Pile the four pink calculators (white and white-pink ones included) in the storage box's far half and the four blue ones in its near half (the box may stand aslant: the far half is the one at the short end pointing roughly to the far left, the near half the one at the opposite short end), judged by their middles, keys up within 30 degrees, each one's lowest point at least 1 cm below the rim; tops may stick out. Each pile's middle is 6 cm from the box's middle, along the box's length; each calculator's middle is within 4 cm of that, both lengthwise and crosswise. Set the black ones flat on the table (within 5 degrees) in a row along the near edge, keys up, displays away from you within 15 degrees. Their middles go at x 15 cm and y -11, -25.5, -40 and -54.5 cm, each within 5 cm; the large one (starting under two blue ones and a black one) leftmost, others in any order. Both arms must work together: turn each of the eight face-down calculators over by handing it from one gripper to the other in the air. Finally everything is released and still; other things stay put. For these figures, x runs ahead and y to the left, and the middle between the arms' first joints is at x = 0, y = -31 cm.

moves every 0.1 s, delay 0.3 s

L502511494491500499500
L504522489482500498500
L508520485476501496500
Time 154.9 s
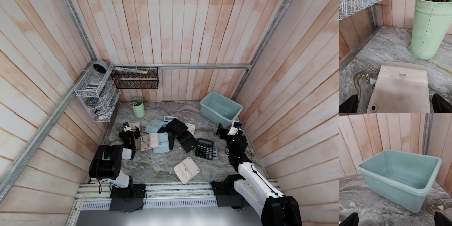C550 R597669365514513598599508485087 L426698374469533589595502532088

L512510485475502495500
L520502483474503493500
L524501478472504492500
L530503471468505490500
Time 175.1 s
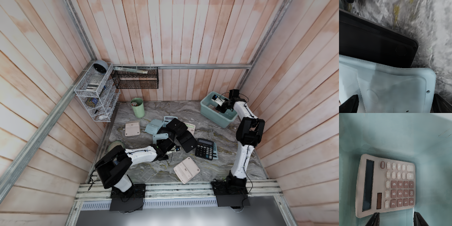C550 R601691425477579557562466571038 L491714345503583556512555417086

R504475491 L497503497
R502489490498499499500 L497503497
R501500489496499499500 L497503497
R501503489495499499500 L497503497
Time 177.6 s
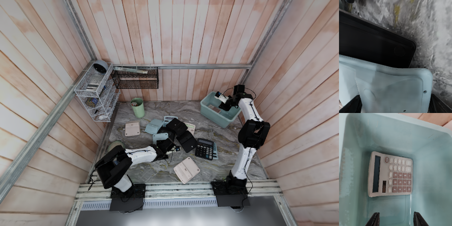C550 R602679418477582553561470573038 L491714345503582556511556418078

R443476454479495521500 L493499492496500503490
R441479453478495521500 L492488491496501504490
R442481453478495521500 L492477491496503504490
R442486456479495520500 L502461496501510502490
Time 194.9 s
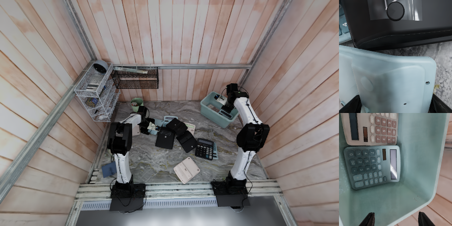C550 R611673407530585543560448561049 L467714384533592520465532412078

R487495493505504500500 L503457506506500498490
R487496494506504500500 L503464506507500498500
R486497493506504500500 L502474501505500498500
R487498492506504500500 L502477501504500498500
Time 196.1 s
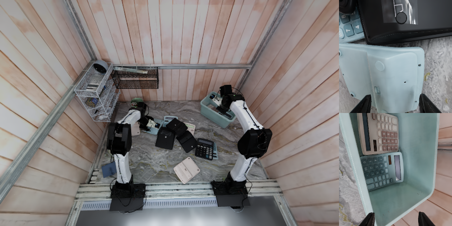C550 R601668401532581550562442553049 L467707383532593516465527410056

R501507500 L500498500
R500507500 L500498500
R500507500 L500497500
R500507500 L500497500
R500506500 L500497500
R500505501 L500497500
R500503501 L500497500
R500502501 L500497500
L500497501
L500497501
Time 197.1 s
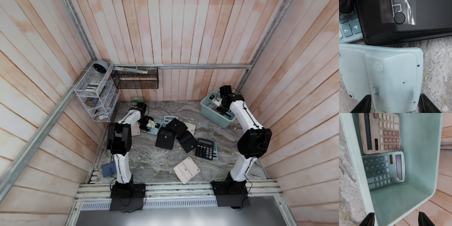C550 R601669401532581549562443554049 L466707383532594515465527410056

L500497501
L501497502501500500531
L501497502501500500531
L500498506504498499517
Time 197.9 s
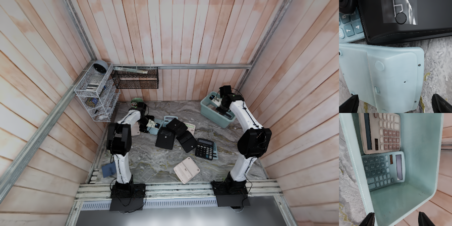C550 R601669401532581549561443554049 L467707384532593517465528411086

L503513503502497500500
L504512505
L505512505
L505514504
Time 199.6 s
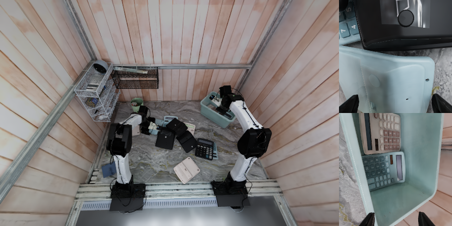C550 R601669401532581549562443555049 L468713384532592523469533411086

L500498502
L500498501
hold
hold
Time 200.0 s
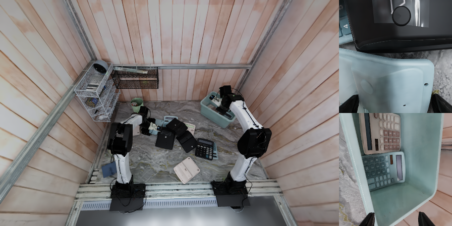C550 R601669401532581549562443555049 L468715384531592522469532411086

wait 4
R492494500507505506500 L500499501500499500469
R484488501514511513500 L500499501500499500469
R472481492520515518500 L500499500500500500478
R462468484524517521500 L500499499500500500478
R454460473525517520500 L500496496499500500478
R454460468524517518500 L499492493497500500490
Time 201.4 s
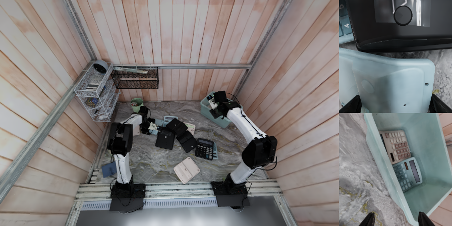C550 R585667391523577559581451532049 L468714384531593521469531410078

R466466466526516494500 L502460502504500499490
R461465472531513495500 L503468502504500498490
R453467479534511502500 L509475495499498493490
R448468485537509508500 L516477489495496488490
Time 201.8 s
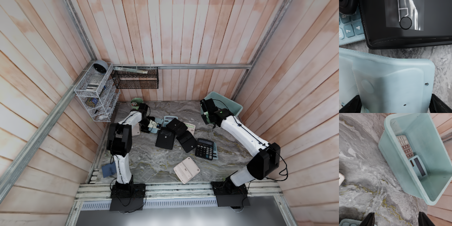C550 R570663379529568567583447517049 L468707384530593520469529409078

R445471490538509518500 L532464483488492477490
R442479493537508523500 L545451479483489468490
R444487492534507530500 L557436478478487461490
R445489490532505534500 L564429475474487457490
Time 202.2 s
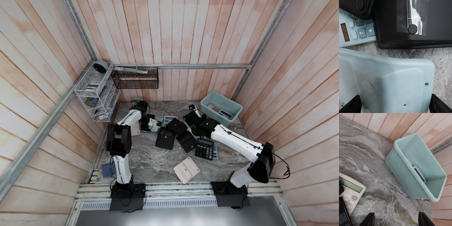C550 R550658371530549582584446502049 L470702383534592518474528408078

R450489487529505539500 L566426473469488456490
R453488486527504542500 L566426472465490456490
R459489485524503545500 L564427472461493458490
R465491484521503546500 L562431474459496461490
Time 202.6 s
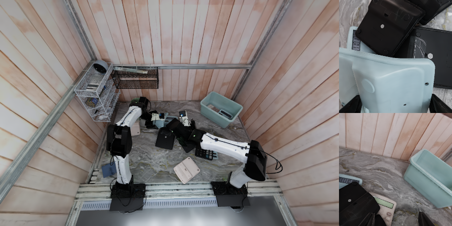C550 R530660367520531593594467491049 L484687381559580510494517402078

R471492483518502543500 L555444476462500467490
R475493482515501540500 L548454479466503473490
R482495484511501531500 L534467484476504480490
R488496486508501523500 L523476489485504485490
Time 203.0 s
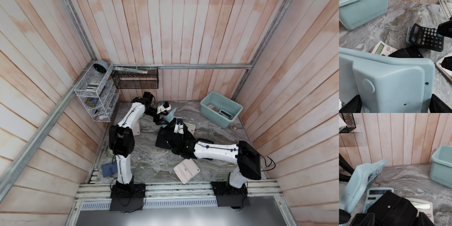C550 R516663361509519598599505490049 L502667376584555497504488401078

R494494491505501515500 L512484492491503490490
R499495493504502509500 L507487496495502492490
R501494496503502506500 L505489498498502493490
R502495496502502504500 L504491498499502493490
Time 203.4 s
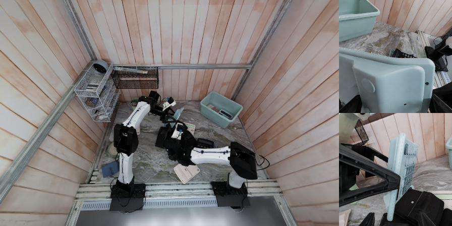C550 R510665357502512599595530494049 L512660372591539485500466406078

R501495496501502503500 L504491498500503493490
R501496496501502502500 L504492498500503493490
R501496496501502502500 L503493498500502494490
R501496497 L502496499501502496490
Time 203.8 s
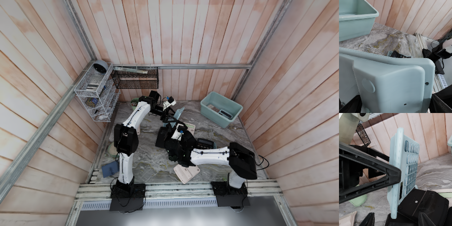C550 R509665356501511599593535495049 L513659372591538485500463407078

R501496497 L502497499
R502496499
R501496500
R500497500
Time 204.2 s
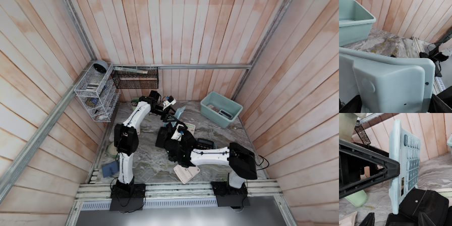C550 R509665356502511599593536494049 L514657372593533483496463407078

R500497500
R500497500
R499497500
R499497500
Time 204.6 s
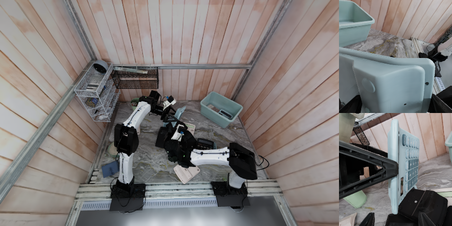C550 R510664355503510599593537493049 L514657371593532482495464407078

R499497500
R499497500
R499497500
R500498500
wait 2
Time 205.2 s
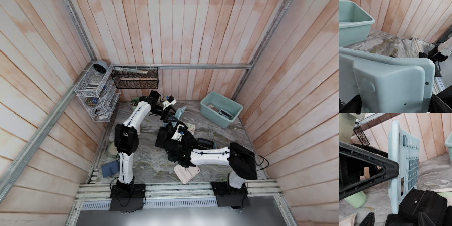C550 R510664355503510599593536493049 L514657372593532482495464407078

hold
R497497505501498500500
R494496511501497501500
R494497520502497501500
R495499528502498500500
R499503530501500499500
R500507527500500498500
R498507517
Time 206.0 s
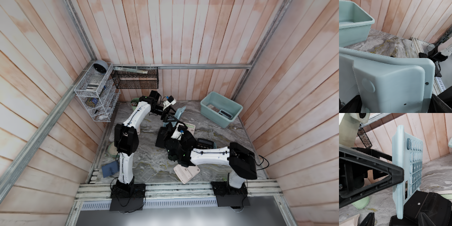C550 R509662358502509600592538495049 L514657372593532482495464407078

R497506511
R496506507
R496506506
R496506506
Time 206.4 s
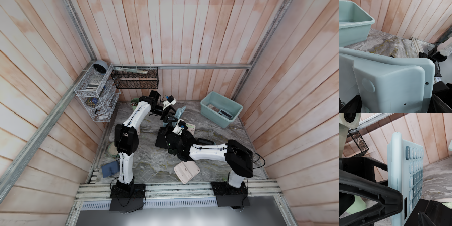C550 R511662364504508600592538493049 L514657371593532482495464407078

R497506506
R497506505
R498503502
hold
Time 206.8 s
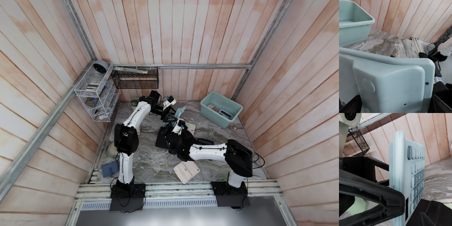C550 R510663365503509600592538494049 L514657372593532483495464407078

hold
hold
hold
R500501500500501499460
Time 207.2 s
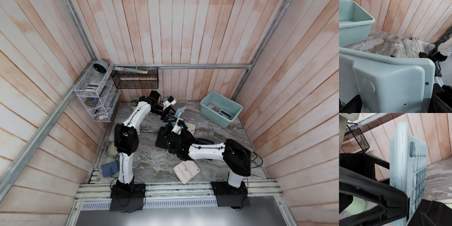C550 R509664366502509600593537495049 L514657372593533483495464407078

R500501500500501499460
R500500500500501499469
R499499500500500500485
R499499500500500500486
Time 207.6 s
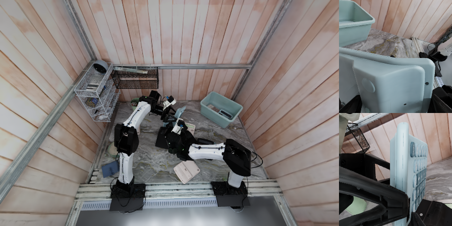C550 R510664366503509600593537494024 L514657372593533483495464407078

R499499500500500500486
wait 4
L500501499499500500514
L500501499499500500510
L497501496498501500509
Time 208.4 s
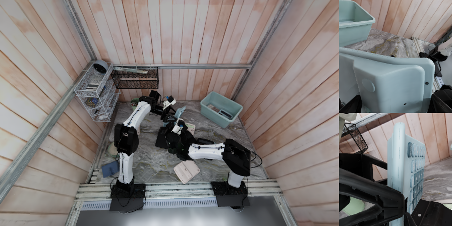C550 R510664366504508600593536493016 L514657372593533483496464407078

R501500499 L495501492497502501500
R502502500498497494490 L485498493498503502500
R503503500496495488490 L477495494499503504500
R515504504490492476490 L470487503508501507500
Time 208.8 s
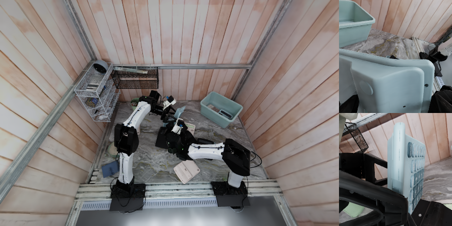C550 R510664367504509600593536493016 L514657372593533483495465407086

R528502508485490466490 L465478510517500509500
R551495514481490459490 L470471516530500513500
R566491517479491455490 L475472521537499518500
R574492516476490454490 L482486520538498525500
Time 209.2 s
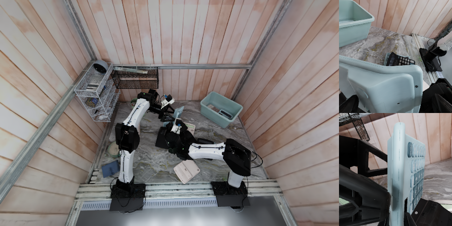C550 R510666367500514599597522497016 L509653373591536483494470405087

R576495513473489454490 L486497520536496530500
R577498510469488456490 L496515509528496536500
R577500506466487457490 L506526499522497539500
R576499505465485461490 L514542480512500540500
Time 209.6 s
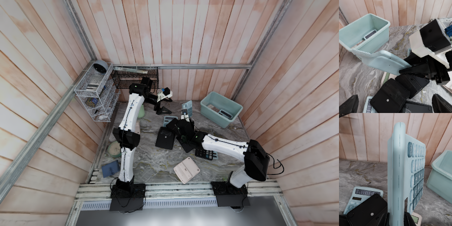C550 R530662376504533594598482502016 L504638378586551502495512401087

R575498503463483465490 L515550468505501540500
R572497506463482470490 L509550458502503538500
R568500509462480473490 L505538455505504533500
R565507512463478478490 L496536453504505530500
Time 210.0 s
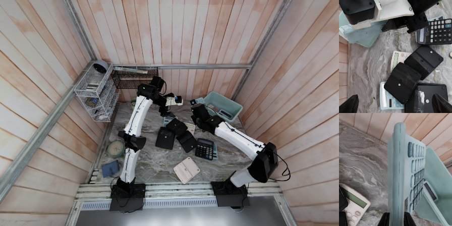C550 R556658384515557581584449520015 L512646373565575509483527405087

R564509513464477482490 L491535452504505528500
R564510514469476488490 L491535456507507524500
R564509516473477492490 L493536460510508521500
R560509513480481495490 L500537463516510514500
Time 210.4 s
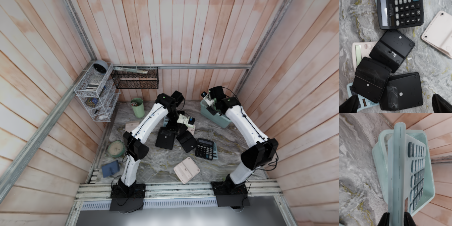C550 R580654393522575562566442547015 L519663353536593497463512408087

R555508513486486497490 L508537466520512507500
R537508506490491499490 L514538465523514499500
R524505503494494500490 L519537465525515493500
R507505497496496501490 L515536463523516489500
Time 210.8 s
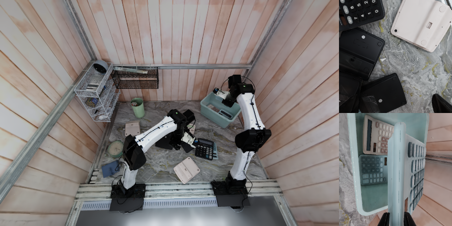C550 R605654404521585549554448567015 L520679333514599495446503416087

R498505495496497501490 L513534462522517486500
R497504495497498501490 L505527469517514488500
R498503496 L499521474513511491500
R498503497 L501509490510505493500
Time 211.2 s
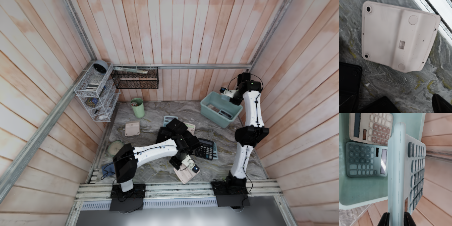C550 R614654407520586546550450571015 L522696313513599506428514432087

R498502498 L500503499508502495500
R499502498 L501497507506499495500
R499502498 L500495509506498496500
R499502499 L498495509505498497500
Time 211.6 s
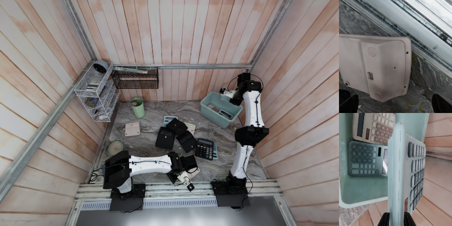C550 R614655406519587545549451572015 L520705300518598511419521445087

L498495509505498498500
L497495509505498499500
L496495509505498499500
L497496508504498499500
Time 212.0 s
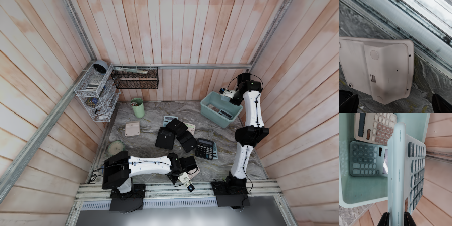C550 R614655406519587545549452573015 L521705300521597512420524445087

L497498505503498500500
R500498500 L499500503
R500497500
R500497500
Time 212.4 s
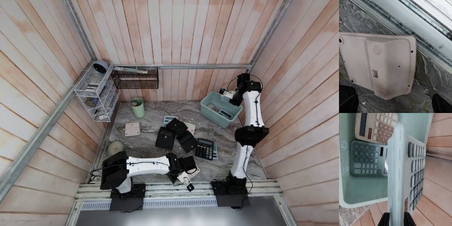C550 R614656405519588544549453573015 L520704301522596515420527446087

R500497500
R500497500
R499502505502499501490 L506506501499500498500
R499507510504497501490 L511512503499501496500
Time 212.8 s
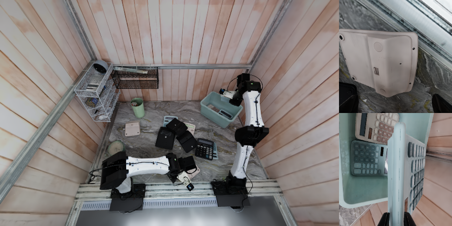C550 R614656405519588544549453573015 L520703302521596517421527446087

R500517512504497502490 L511520504499501497500
R503520513505497501490 L510526505
R505522513507497500490 L507526504
R506524513508498499490 L505523503498501501500
R510528510507499499490 L506518502
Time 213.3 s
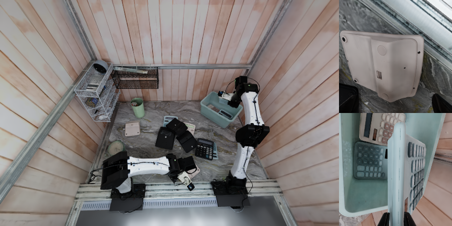C550 R613664406516590541549457576015 L522706303524595518422530446087

R512529510507499499490 L506516502
R515527507506499499490 L504516501
R516524504505499499490 L503516500498501501500
R514514503504500499490 L501515500497501501500
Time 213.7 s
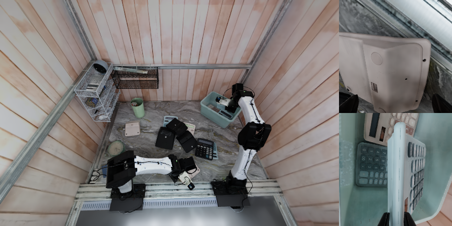C550 R613678406515591540548458577015 L523712304524596518422530445087

R511506502504500499490 L501514500497501502500
R508499501504500499524 L500512499497501502500
R506498499502500500524 L499510499498502502500
R504495496501500500520 L500508498498502501500
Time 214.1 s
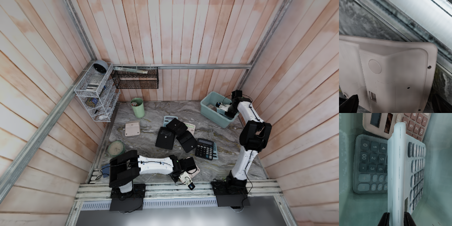C550 R617690405515591539548459578015 L524715305524596518422530445087

R502493493499500500500 L499507498498502501500
R500485487498500500500 L499507498498502502500
R498478480496500501500 L499506498498502502500
R497465478496500501500 L499506499
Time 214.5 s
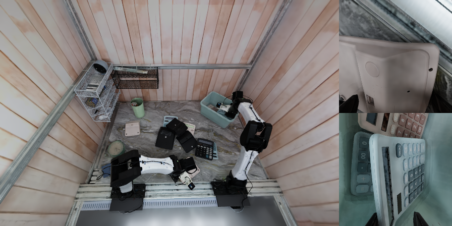C550 R618690405515590540549458577038 L524716305523596517422529445087

R496455479496499501500 L500504499
R497453487499499500500 L500502500
R498459491500499500500
R499475491499500500500
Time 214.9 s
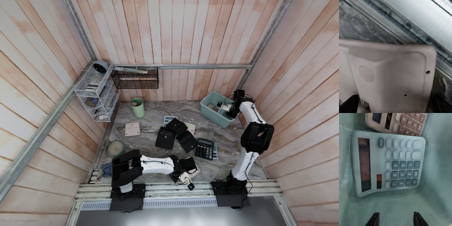C550 R618684403515591539549459577038 L523717304523596516421528446087

R500488491
R500497491496500500500
R500498492497500500500
R500499494
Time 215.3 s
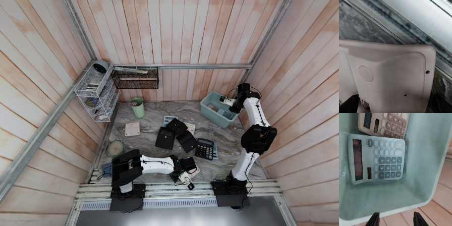C550 R618671403515589544548455575038 L523717304523596515421527446087

R500499495
R500499495
R500499495
R500498495
R501498497
R501498498
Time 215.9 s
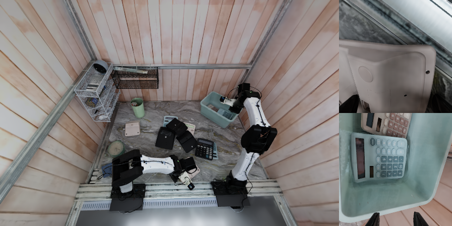C550 R618671402515589542548456576038 L523717304522596515420527446087

R501498499
hold
hold
hold
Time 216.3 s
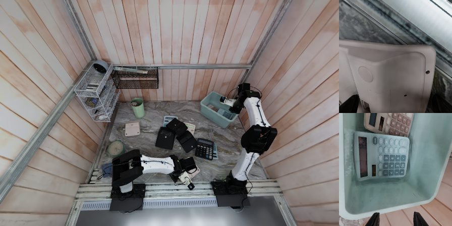C550 R617671401515590541549457576038 L523717304522596515420527446087

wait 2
R487501492496498509500 L500501500500499500469
R473504484492495517500 L500501500500499500469
R459503478490494525510 L496502498499499501478
R450507474487493531510 L493501497499499502478
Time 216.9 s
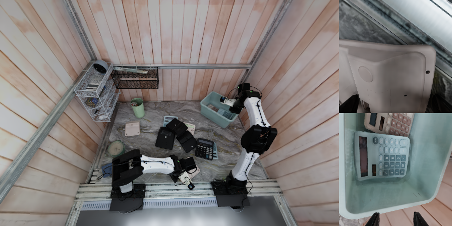C550 R617671401515590541549458577038 L524717305523596516421528446082

R444506473485495535508 L490498496498499504478
R441503474485496537500 L487494495498499506490
R438504475484497539500 L486480497499499505490
R437507476482498539500 L485466500500498505490
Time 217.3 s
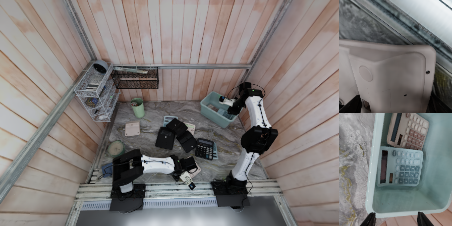C550 R608668395495593536550471582047 L525717305525595517421530446078

R435505479481499540500 L492448515507494497490
R434502482481499540500 L503431530515490488490
R434501483480500540500 L511423555525482478490
R435499484480500540500 L514421572532476473490
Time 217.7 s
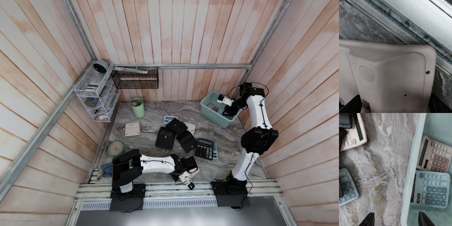C550 R593664389465590527553495585049 L522715304518597515420523445078

R437501481477501539500 L512431585534469472490
R439501479474501538500 L513437592536466472490
R442499478473501537500 L515439592536465470490
R445495477473502536500 L516438591536465468490
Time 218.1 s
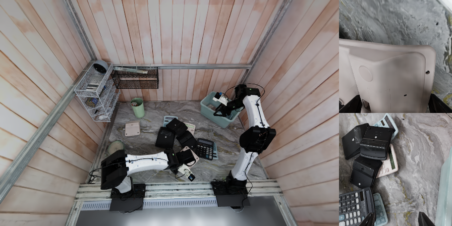C550 R576662384437576517549521585049 L521699317526590534432542440078

R449496476473501533500 L515442579531469469490
R452495476474501530500 L514443568528473471490
R461495479479500524500 L512446549522481476490
R468496480483500519500 L512448536518486479490
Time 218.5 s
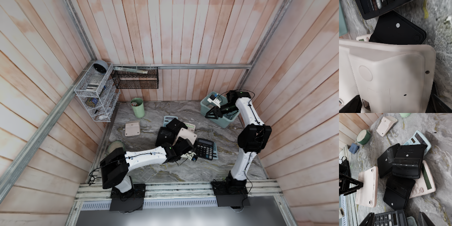C550 R560663378417555502537553576049 L522691342525572565461569439078

R480497487488500513500 L510452524515491483490
R487498491491501509500 L508457518513493485490
R492497495494501507500 L507461514511494487490
R494499496494501506500 L506463513510494488490
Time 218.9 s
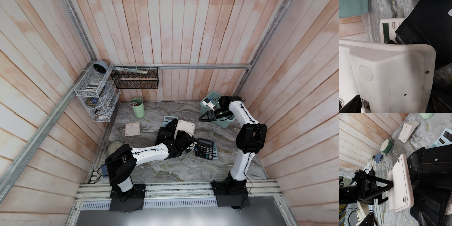C550 R549664371408539492525572564049 L523687353522560577478580444078

R495499496495500505500 L506464512510494489490
R495500496495500505500 L506464512509495489490
R495500496495500505500 L506468510508496490490
R495500496495500505500 L504475507506497492490
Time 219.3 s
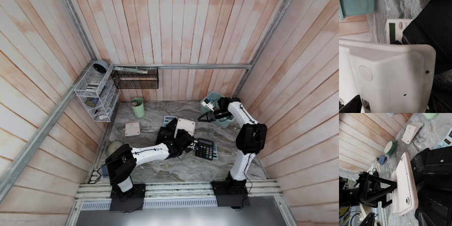C550 R548663370407536492523574563049 L524685355522557579481582446078

R496501496495500504500 L502482504504498494490
R497501497496500503500 L500488502503499496490
R498501498497500501500 L500491500502500497490
R499502499 L500493499
